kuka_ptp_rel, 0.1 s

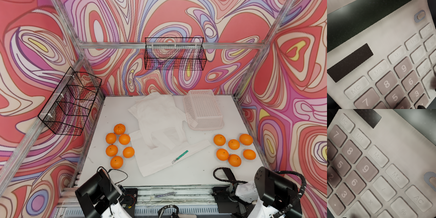R joints 147 91 42 -27 29 105, -191 -78 22, 10 52 -85, 62 -70 -36, 63. L joints -135 93 44 -18 -25 -98, -179 18 29, 6 -55 -83, -53 -72 45, 63. Camera -119 65 881, 63 -1 -77, -1 -100 0

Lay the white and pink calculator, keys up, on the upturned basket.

R: PTP_REL {A1 -0.06, A2 -0.58, A3 0.39, A4 -1.20, A5 0.12, A6 -0.04}
R: GRIP(63.2)
L: PTP_REL {A1 -0.10, A2 -0.41, A3 0.66, A4 -1.55, A5 -0.27, A6 -0.12}
L: GRIP(63.4)
